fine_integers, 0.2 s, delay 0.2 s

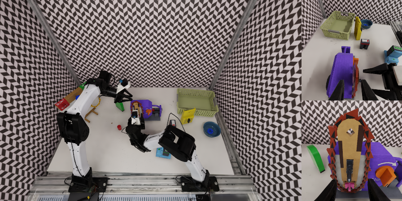R 371 48 130, 99 2 -13, 2 -100 3, 51. L 425 84 248, 4 -88 -48, -100 -8 6, 25. Camera -111 -40 878, 63 0 -78, -1 -100 0
37093,4837,13002,23547,572,20640,5074,42539,8380,24827,16514,-14756,9182,2536

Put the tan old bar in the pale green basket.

37093,4837,13002,23547,572,20640,5124,41777,8262,24441,16038,-15546,9212,2428
